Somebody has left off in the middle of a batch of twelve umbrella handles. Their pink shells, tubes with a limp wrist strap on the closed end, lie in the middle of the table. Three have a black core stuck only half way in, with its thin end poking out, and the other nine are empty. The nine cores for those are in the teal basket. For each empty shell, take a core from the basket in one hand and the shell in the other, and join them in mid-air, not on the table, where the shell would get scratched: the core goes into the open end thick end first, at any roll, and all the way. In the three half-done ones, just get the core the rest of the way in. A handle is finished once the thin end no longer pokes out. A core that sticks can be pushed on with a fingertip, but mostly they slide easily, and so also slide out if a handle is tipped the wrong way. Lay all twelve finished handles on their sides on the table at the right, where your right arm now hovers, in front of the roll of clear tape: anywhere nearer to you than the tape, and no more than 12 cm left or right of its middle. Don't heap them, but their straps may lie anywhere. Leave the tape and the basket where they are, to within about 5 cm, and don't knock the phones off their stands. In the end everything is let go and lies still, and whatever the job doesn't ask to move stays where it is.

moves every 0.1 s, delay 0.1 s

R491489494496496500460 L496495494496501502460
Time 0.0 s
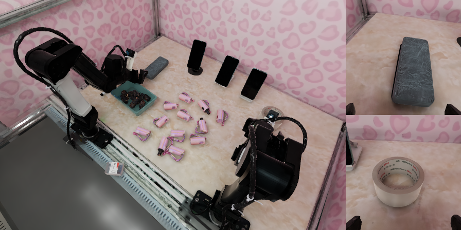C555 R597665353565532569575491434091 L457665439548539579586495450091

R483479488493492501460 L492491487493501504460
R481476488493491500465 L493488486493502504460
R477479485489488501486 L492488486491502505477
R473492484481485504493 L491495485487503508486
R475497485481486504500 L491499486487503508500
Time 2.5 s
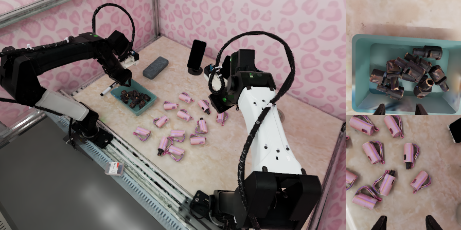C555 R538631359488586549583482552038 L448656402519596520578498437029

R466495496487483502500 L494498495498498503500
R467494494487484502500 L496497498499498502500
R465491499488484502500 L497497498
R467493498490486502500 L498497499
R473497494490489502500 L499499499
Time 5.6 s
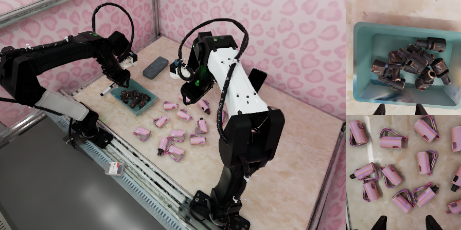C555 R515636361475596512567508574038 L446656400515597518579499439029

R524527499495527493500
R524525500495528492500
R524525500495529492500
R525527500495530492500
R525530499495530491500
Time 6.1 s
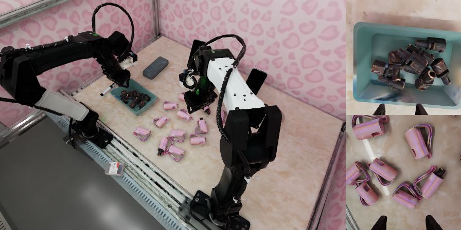C555 R520647359483598507584510553038 L446656401515597518579499439029

R525533499494529490500
R524533500495527490500
R521527501496522492500
R520524501497519492500
R518520501498515493500
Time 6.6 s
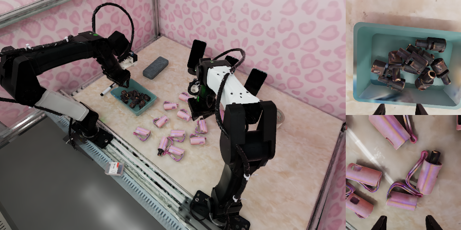C555 R526659357492600502597507525038 L446656401515597518579499439029

R517519500499513493500
R516518499498511494500
R515515499499510494500
R514513499499509494500
R514513498499508494500
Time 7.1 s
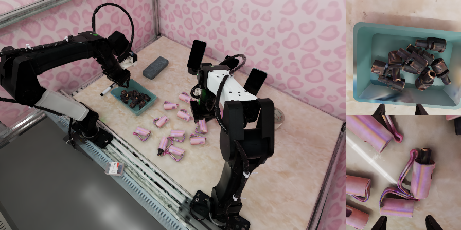C555 R528664357495600500599505516038 L446656401515597518579499439029

R514513498498508495500
R514513498498508495500
R512510498498506495500
R511507498499505495500
R510505498499504495500
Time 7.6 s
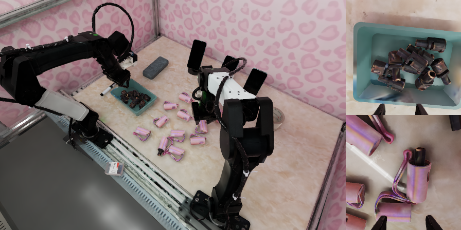C555 R530666357496600499599504510038 L446656401515597518579499439029

R510505498499503495500
R510505497499503496500
R509505497499503496500
R508504497499503496500
R505502499500502497500
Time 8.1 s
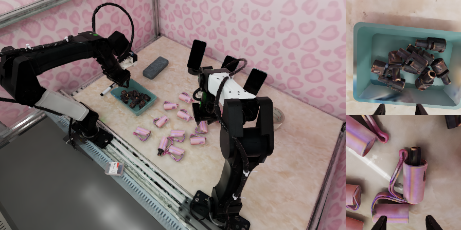C555 R531667357498600499600502509038 L446656401515597518579499439029

R503501500
hold
hold
hold
hold
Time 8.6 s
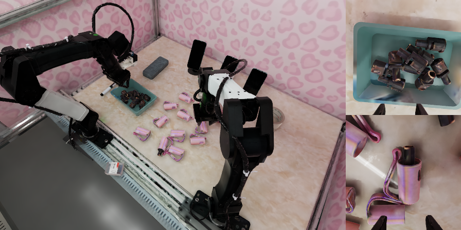C555 R532668357500600499600500507038 L446656401515597518579499439029

R502508505
R505517509500498501500
R504517509
R502520507
R499517505501496501500
R498516504501496501500
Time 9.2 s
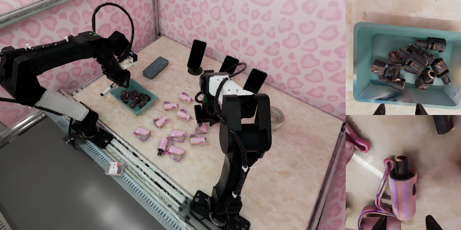C555 R534674359500600498600500506038 L446656401515597518579499439029

R498515503501497501500
R498513504501497501500
R498512503
R498509503
R498509502
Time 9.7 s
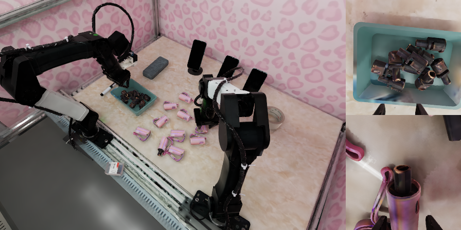C555 R534679359500600499600500507038 L446656401515597518579499439029

R498509502
R498510502
R498508501
R498505501
R498502501
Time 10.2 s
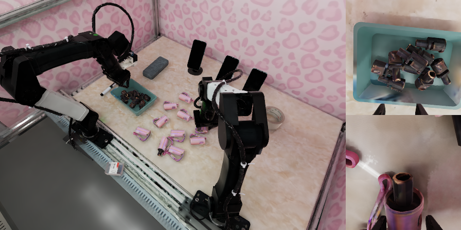C555 R534682359500600499600500507038 L446656401515597518579499439029

R498501501
hold
hold
R499501500499499501463
R499500500500499500463
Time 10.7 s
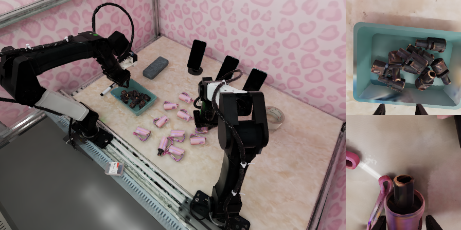C555 R534682359500600499600500509034 L446656401515597518579499439029

R500500500500500500470
R500500500500500500470
R500500500500500500470
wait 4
R500483501505502501490
R499466501510503501490
R500445501516506502490
R500426503521509502490
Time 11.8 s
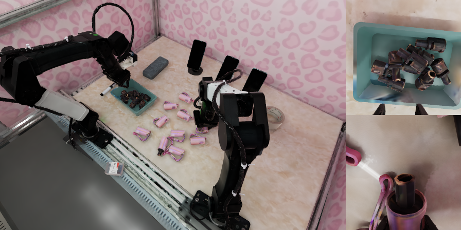C555 R534680359500600502600500509031 L446656401515597518579499439029

R506426497524512502490
R511436489524513502490
R519457478523513501490
R526471474524513500490
R530481475526512499490
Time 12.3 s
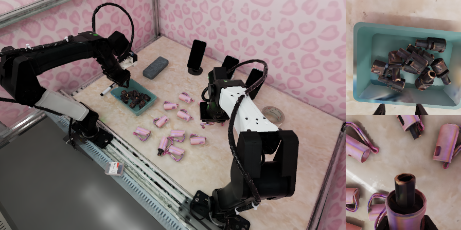C555 R538657352500595531600501497031 L446656401515597518579499439029

R531483480528512497490
R531483485530511496490
R530483487531510495490
R530482488532509494490
R530481488532508492490
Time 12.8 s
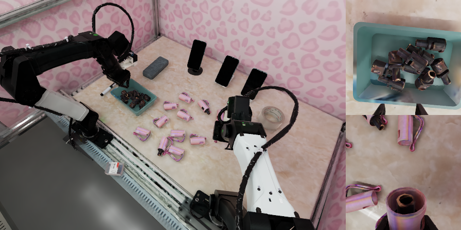C555 R549657339508585553598501482031 L446656400515597518579499439029

R527480490530507492490
R524480491528506491490
R519480494522503492490
R515481496517502493490
R513483497507501495490
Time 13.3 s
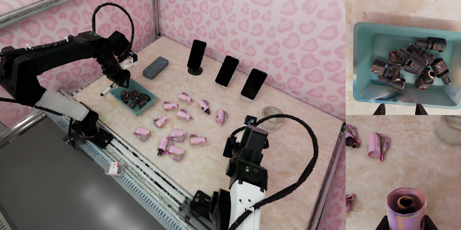C555 R560656330524566571595499468031 L446656400515597518579499439029

R511485495501501496490
R515486488493503498490
R520484483488505499490
R524483478485506500490
R523487475483505501490
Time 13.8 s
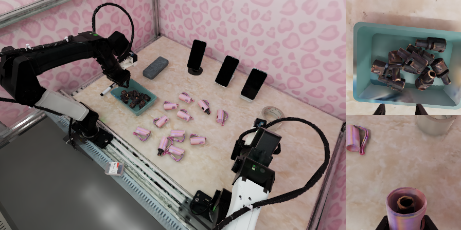C555 R568655324530573561592495461031 L446656400515597518579499439029

R522491472482504503490
R521492471482503505490
R523492469483503506490
R523492468484502507490
R515491479490500505490
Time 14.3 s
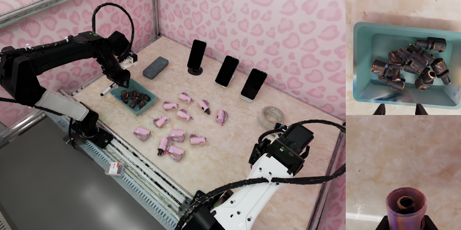C555 R579655311529590534587490452031 L446656400515597518579499439029

R513499482493499505490
R514508481495499505490
R519510479496501505490
R516519486495501506490
R510526496495499507490
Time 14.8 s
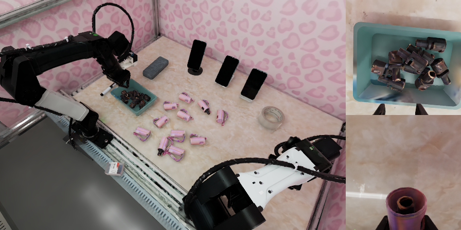C555 R585661299517597518585495448031 L446656400515597518579499439029

R508528502496499506490
R506529502495500505490
R505526501495501504490
R505521502496501502490
R505512503
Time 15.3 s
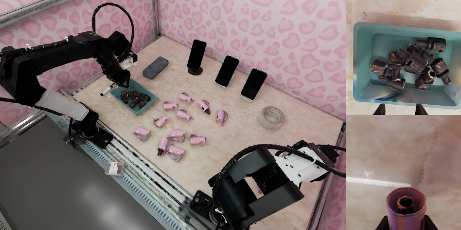C555 R586673298503600509586502448031 L446656400515597518579499439029

R504509503498502499490
R503508502498502499490
R502510502497501500490
R501508501497501500490
R501507501497501499490
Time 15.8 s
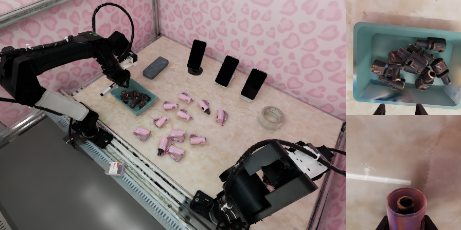C555 R587678298501600505586502448031 L446656400515597518579499439029

R501506501497502499490
R500508501497502500490
R500508500497502500490
R500505500
hold
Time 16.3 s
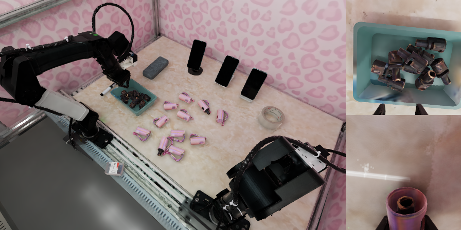C555 R587682298499600502586502448031 L446656400515597518579499439029

hold
hold
hold
hold
hold
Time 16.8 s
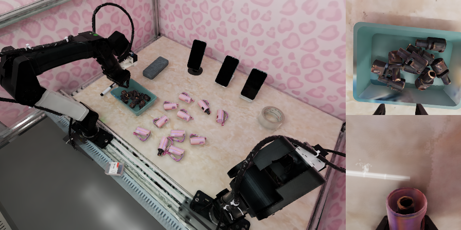C555 R587682298500600501585501447031 L446656400515597518579499439029

hold
hold
hold
hold
hold
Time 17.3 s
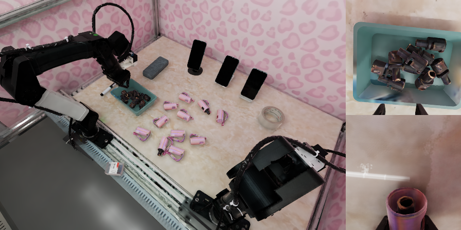C555 R587682298500600501585500447031 L446656400515597518579499439029

hold
hold
hold
hold
hold
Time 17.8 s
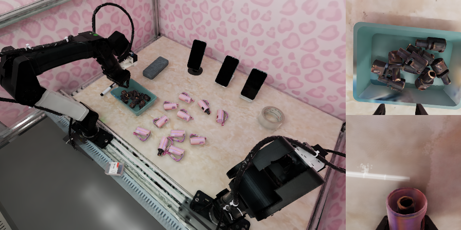C555 R587682298500600501585500447031 L446656400515597518579499439029

hold
hold
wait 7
R500497500500500500514
R500495501500500500512
R500477501501498500511
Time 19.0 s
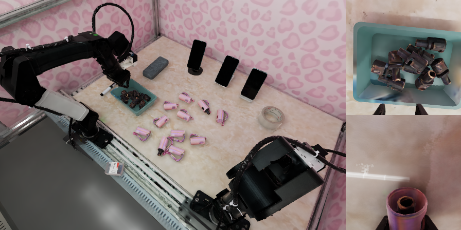C555 R587682298501600501585500447036 L446656400515597518579499439029

R499461501500497500500
R494453505500490500500
R485456508500482501500
R470472508498476503500
R463484508497474505500
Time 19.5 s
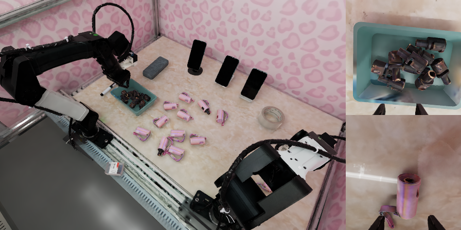C555 R587668302505600503590497456042 L446656400515597518579499439029

R464491509497474504500
R467496509497475503500
R468500508497475502500
R469503507497475502500
R471504506497475502500
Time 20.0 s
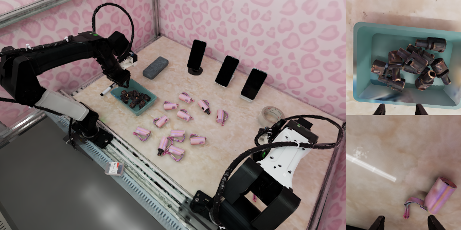C555 R573664307502600503599498490042 L446656400515597518579499439029

R473503506497475501500
R474503506498475501500
R475503506498475501500
R476502506497475501500
R476503506497475501500
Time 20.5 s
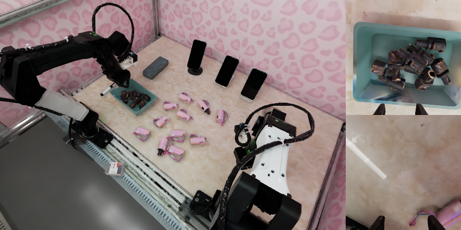C555 R561665313501600503596498527042 L446656400515597518579499439029

R477503506497475501500
R478503506497475500500
R478503506497475500500
R478503506497475500500
R479503506497475500500
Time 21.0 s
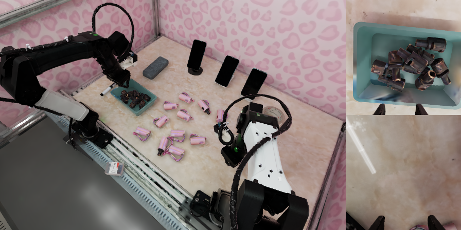C555 R551665317500600503581498558042 L446656400515597518579499439029

R480504507497475500500
R481503509498475500500
R481502511498475499500
R481501513499475499500
R481500515500474499500
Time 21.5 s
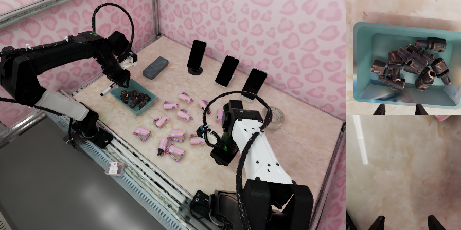C555 R542666319499600500557501582042 L446656400515597518579499439029

R481499516501474500500
R481498516501474500500
R480498517501474500500
R479499517501474500500
R478499517500474500500
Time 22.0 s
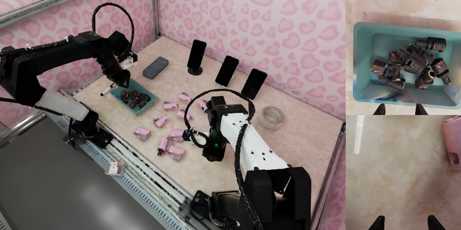C555 R533666323499600500527500596042 L446656400515597518579499439029

R478499516500474499500
R478499517500474499500
R478500516500473500500
R478500516500473500500
R478500516500473500500
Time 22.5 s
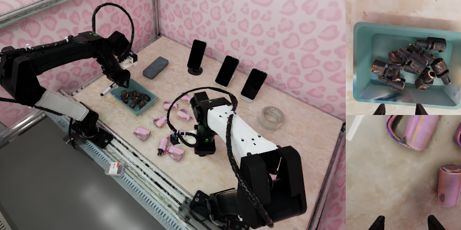C555 R525666327500600499497501600042 L446656400515597518579499439029

R476500516500473500500
R476500516500473500500
R475501516500473500500
R475501516500473499500
R474501517500473499500
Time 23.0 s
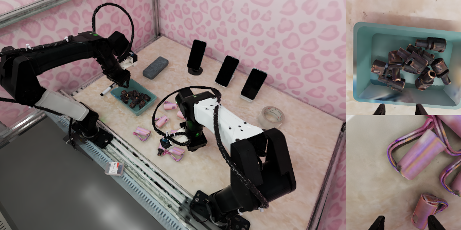C555 R515667332500600500464500593042 L446656400515597518579499439029

R473501517500472499500
R473502517500472499500
R472503517499472499500
R472503517499473499500
R473503515499476499500
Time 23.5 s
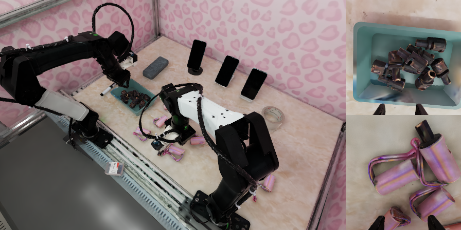C555 R504667338500600500435499576042 L446656400515597518579499439029

R479503512499480499500
R483503509498484499500
R486503508498487498500
R488504506498489498500
R491504504497491498500
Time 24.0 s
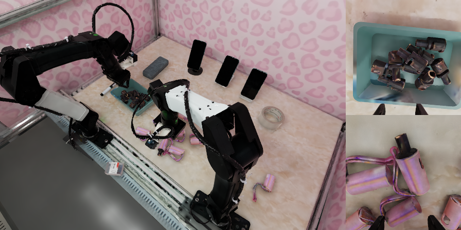C555 R495666343499600502420498560042 L446656400515597518579499439029

R493505503497492498500
R493504503497493498500
R493505503497493498500
R493505502497493497500
R496505501497495497500
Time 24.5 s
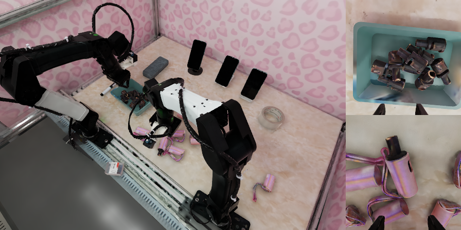C555 R491667344499600502415498553042 L446656400515597518579499439029

R499505500497497497500
R501504499497498497500
R502504499497498498500
R502504499497499498500
R502505499497499498500
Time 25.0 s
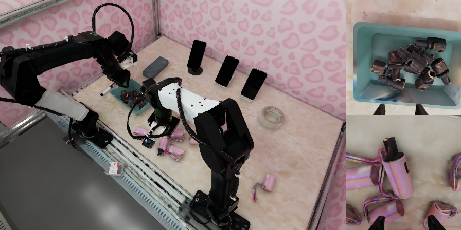C555 R490667345499600502413498550042 L446656400515597518579499439029

R502504500497499498500
R501503500
hold
hold
hold
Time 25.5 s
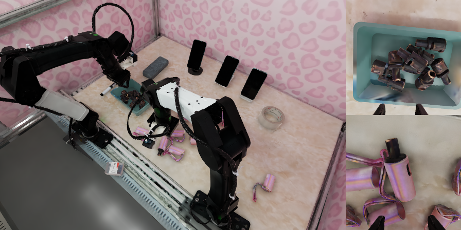C555 R490668344501600499413501549042 L446656400515597518579499439029

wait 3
R498508494
R496517487
R497517488
R497519490
R496516497503501502500
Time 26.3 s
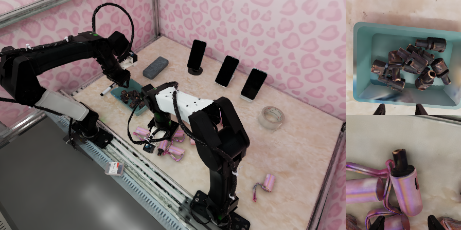C555 R491672341502600497412504548042 L446656400515597518579499439029

R497518498503502502500
R497517498
R496514500
R497513500
R498513498
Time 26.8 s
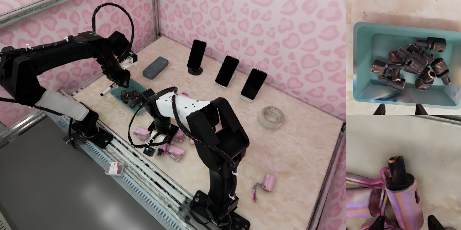C555 R490677341501600499412501548042 L446656400515597518579499439029

R499514497
R499515497
R500516497
R500513496
R500510496
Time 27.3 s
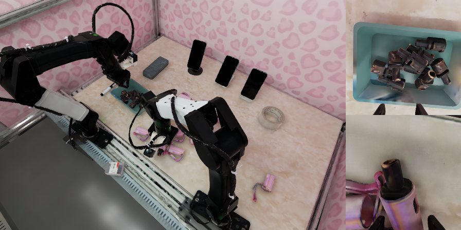C555 R490680342500600500412500548042 L446656400515597518579499439029

R500507496
R500506496
R500506496
R500505496
R500503498
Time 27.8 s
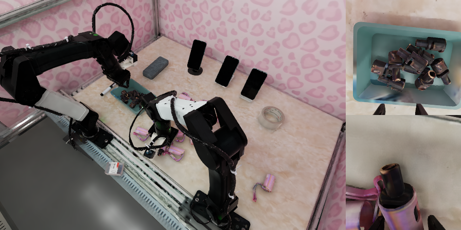C555 R490682341500600500413500549042 L446656400515597518579499439029

R500502499
hold
R500501500499500499460
R500500499499500499460
R500500499499500499465
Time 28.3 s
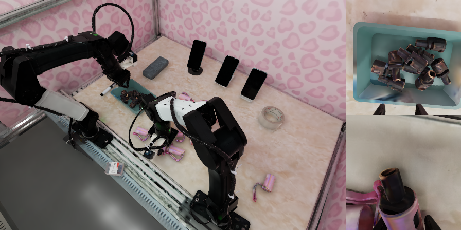C555 R490682341500600500413500549036 L446656400515597518579499439029

R500500499499500499465
R500500499499500500465
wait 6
R500486499497504503490
R500471499494508506490
R499460500493515510490
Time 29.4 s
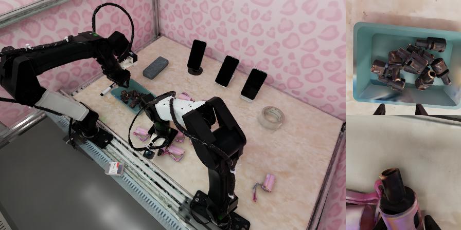C555 R490681340501600497413502550035 L446656400515597518579499439029

R498453501494520513490
R499452499495523514490
R498449497497524515490
R500449498499525516490
R502451498500526516490
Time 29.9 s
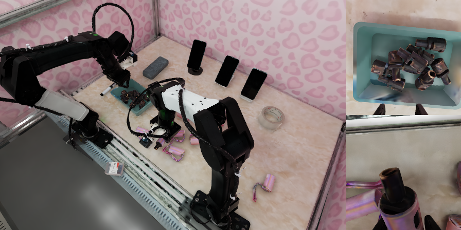C555 R490669340488599490428498569035 L446656400515597518579499439029

R508455496500527516490
R512460494500527516490
R517469491500527515490
R521477488500526515490
R522484489502526513490
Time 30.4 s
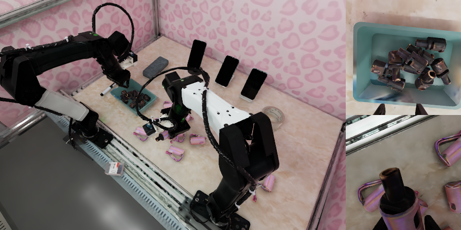C555 R496657338472596495455491589035 L446656400515597518579499439029

R522486492504526513490
R520487495506526513490
R519488497507526514490
R518489499507525515490
R518489499507525516490
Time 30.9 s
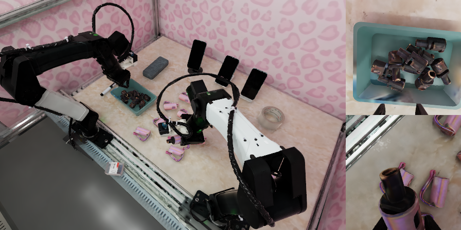C555 R508656331463593505488490599035 L446656400515597518579499439029

R517488500508524517490
R517488500509523517490
R517488500510523517490
R517488500510522517490
R517488500511522517490
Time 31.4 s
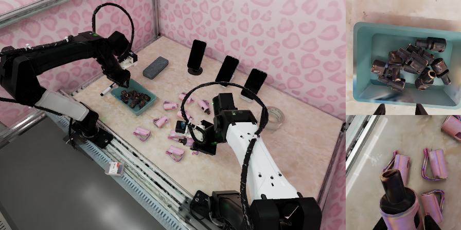C555 R518655328454586522524488596035 L446656400515597518579499439029

R517488500511521517490
R518488500512521516490
R518488500513520516490
R519488499513520515490
R519488498514519515490
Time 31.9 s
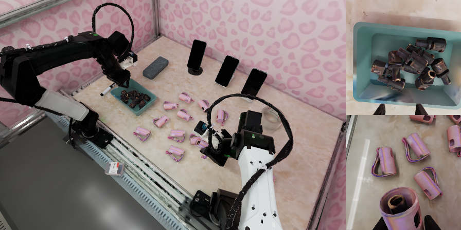C555 R528655325451576543556490582035 L446656400515597518579499439029

R517488497514517514490
R515489496514514512490
R510489497514510509490
R507490498513508507490
R506491498510505504490
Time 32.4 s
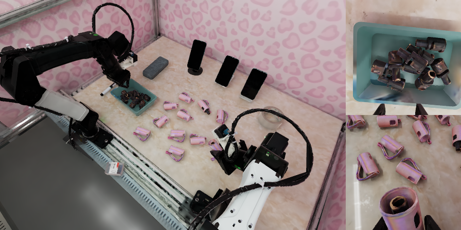C555 R538654322455563563579496561035 L446656400515597518579499439029

R508491498507505503490
R509492498502505502490
R511492498498505501490
R516490497494508499490
R523491495490511498490
